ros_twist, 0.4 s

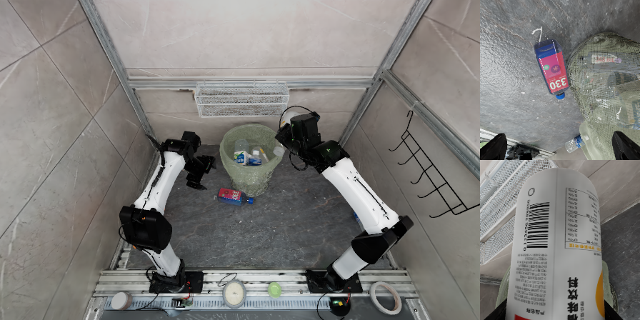R 433 -121 388, 87 11 -48, -22 -79 -58, 65. L 348 188 228, 17 -37 -91, 87 -37 31, 89. Camera -114 57 902, 64 0 -77, 0 -100 0

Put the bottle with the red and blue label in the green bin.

right_twist: {linear: {x: 0.029, y: 0.177, z: -0.074}, angular: {x: -0.15, y: -0.02, z: 0.39}}
right_gripper: {position: 0.042}
left_twist: {linear: {x: 0.012, y: -0.001, z: -0.051}, angular: {x: 0.01, y: 0.19, z: 0.12}}
left_gripper: {position: 0.089}
